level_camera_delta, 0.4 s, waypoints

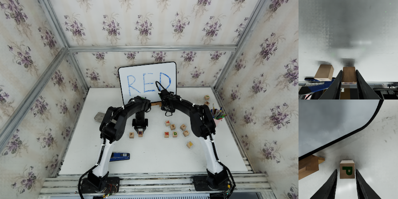R 155 847 635, 14 87 47, 96 -1 -27, 37. L -52 847 437, 0 95 -31, 100 1 2, 28. Camera 875, 1 76 65, 100 -1 0

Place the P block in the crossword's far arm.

R501502499499500500481 L500505501499500501497
